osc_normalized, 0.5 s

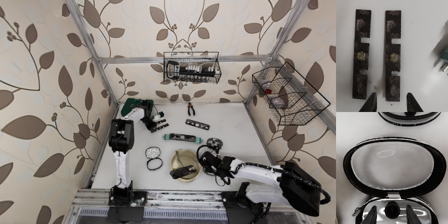R 175 -176 29, 44 -4 -90, -17 -98 -4, 34. L 451 196 53, 18 -25 -95, -87 -50 -3, 37. Camera -145 48 887, 66 4 -75, 1 -100 -4

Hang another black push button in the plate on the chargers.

[-0.006, -0.006, -0.015, -0.021, 0.020, 0.002, 0.26, 0.000, 0.000, 0.000, 0.000, 0.000, 0.000, 0.19]
